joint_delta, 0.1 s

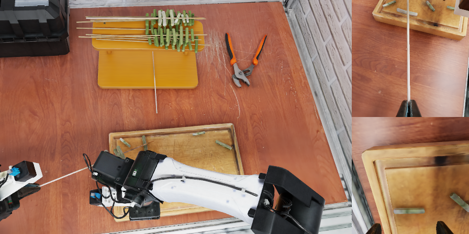R joints 66 103 70 -57 1 -28, 137 -17 55, 0 -1 -100, 100 5 0, 55. L joints 16 53 31 -61 44 81, 161 227 104, 26 -65 -71, -93 -38 0, 1. Camera -4 -5 872, 40 -11 -91, -5 -99 10

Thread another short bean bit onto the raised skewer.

R501524487533499521497 L500500500500500500499
